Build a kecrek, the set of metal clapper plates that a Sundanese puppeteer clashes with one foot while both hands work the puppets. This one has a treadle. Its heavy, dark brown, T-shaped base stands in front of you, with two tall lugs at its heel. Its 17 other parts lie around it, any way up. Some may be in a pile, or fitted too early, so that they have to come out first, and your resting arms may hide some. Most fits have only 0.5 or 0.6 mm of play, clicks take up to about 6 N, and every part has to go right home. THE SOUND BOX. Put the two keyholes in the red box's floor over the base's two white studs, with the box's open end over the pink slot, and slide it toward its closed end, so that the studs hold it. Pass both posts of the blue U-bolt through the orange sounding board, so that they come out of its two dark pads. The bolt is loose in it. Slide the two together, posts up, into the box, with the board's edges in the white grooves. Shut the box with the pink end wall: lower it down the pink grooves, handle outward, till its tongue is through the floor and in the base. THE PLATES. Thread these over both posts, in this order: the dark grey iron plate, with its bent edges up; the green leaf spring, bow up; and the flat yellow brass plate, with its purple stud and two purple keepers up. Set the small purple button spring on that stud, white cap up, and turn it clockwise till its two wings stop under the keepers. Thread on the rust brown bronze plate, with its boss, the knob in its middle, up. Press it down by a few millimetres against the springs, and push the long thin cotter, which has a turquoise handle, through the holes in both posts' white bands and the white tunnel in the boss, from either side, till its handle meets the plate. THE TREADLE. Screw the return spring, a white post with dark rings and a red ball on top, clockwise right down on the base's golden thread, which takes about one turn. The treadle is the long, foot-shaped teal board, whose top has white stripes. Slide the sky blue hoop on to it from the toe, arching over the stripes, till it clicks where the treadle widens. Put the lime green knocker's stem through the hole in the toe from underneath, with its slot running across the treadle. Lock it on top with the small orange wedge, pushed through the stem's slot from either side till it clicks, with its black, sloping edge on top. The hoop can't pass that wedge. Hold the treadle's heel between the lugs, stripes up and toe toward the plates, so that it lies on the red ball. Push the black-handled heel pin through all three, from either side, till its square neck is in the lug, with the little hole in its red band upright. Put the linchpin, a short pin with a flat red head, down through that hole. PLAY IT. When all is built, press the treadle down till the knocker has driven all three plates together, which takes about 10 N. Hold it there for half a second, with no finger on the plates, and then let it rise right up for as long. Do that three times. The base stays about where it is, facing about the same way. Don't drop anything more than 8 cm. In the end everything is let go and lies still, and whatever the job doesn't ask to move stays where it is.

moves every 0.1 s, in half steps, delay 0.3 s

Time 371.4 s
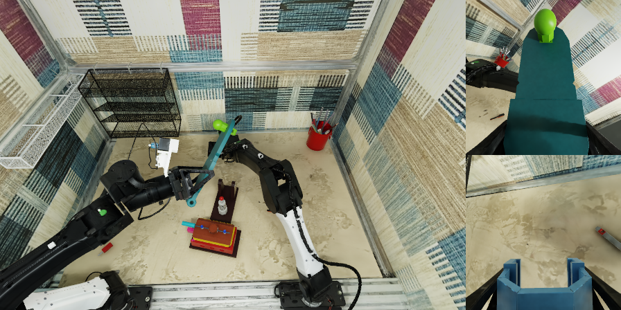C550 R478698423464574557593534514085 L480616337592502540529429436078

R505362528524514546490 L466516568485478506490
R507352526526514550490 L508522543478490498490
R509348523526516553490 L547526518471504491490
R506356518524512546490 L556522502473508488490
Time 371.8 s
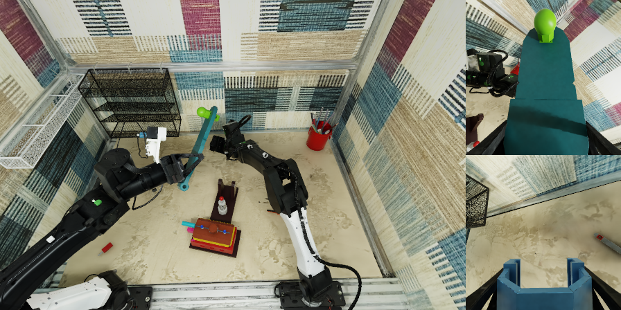C550 R480692426458566563587549507085 L472617349584506553540428444078

R509352518527510546490 L566516487473512485490
R510352513527510546490 L569504477476512482490
R514356509525508545490 L573500472477514481490
R518342507527510551490 L549494481486508486490
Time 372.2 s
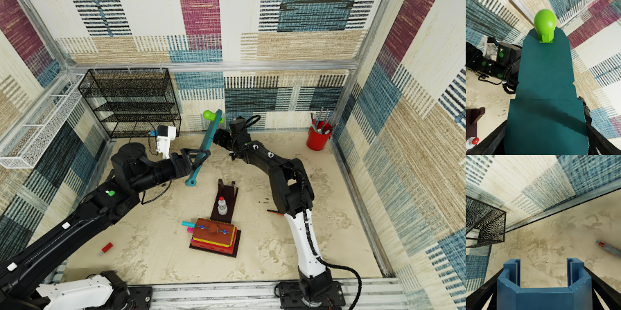C550 R482686428454556569579562502085 L476623354584512554541421454078

R512356505526506540490 L522486495493502489490
R516346500527506546490 L504478501499498492490
R519334495530506551490 L502478501501498493490
R516354493527504543490 L502480501502500494490
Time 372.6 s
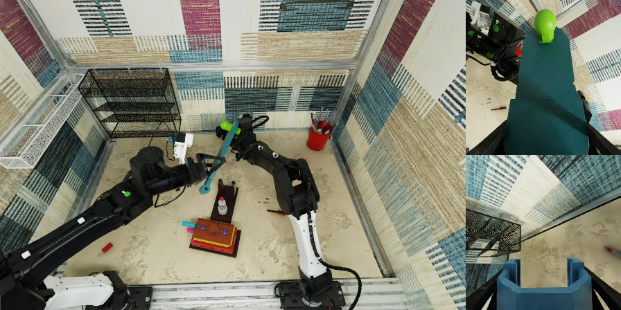C550 R485677430450544575566575500085 L487627349588514545533414462078

R522342490528504547490 L502482501
R513360490527500536490 L503484500
R518352478528500541490 L501490498
R523340472531498547490
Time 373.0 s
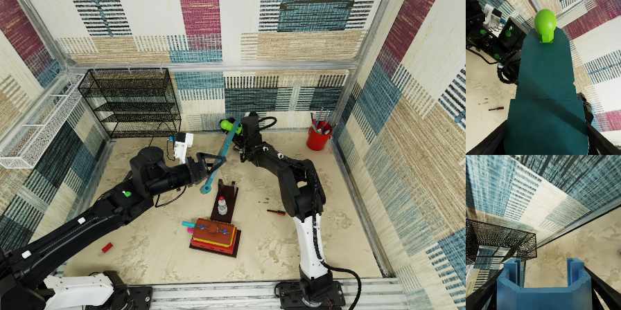C550 R488668431448532579552585500085 L487626349588513545532413463078

R519354474528498539490
R514364480527498530490
R516358472529496534490
R523352457528494541490
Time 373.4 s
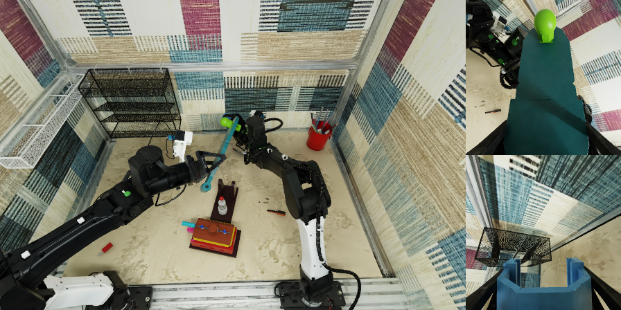C550 R491660430445520581538592503085 L487624349588510545530413462078

R523356457526494540490
R528342451532492543490
R516358459530494533490
R519360449530490536490
